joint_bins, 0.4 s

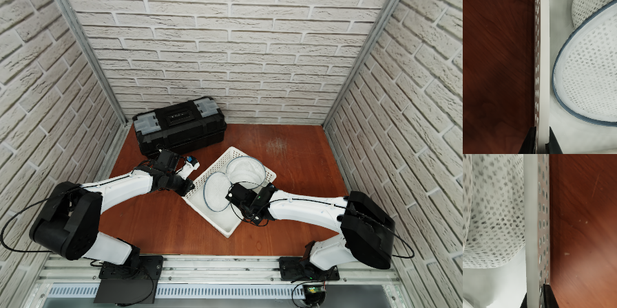R joints 58 84 46 -38 21 96, 200 -105 69, 41 0 -91, -61 -74 -28, 9. L joints -21 85 43 -19 17 9, 289 133 73, 31 -45 -84, -61 -77 19, 9. Camera -118 -12 816, 62 -2 -79, 0 -100 3

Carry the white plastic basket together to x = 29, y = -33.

128 128 128 128 128 128 0 129 128 128 128 129 129 0
